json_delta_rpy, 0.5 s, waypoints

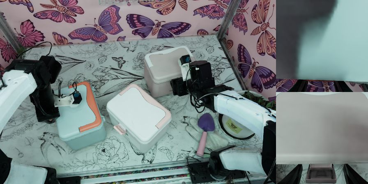R 346 -223 123, 75 15 -64, 20 -98 -1, 70. L 223 291 147, -4 20 -98, -95 -30 -2, 43. Camera -128 5 782, 55 -6 -83, -10 -99 0

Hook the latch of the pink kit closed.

{"right": {"position": {"x": -0.7, "y": 0.1, "z": -1.0}, "rotation": {"roll": 1.7, "pitch": -7.6, "yaw": -0.3}}, "left": {"position": {"x": -0.5, "y": 0.9, "z": -3.5}, "rotation": {"roll": -1.0, "pitch": -0.3, "yaw": 0.0}, "grip": 0.33}}
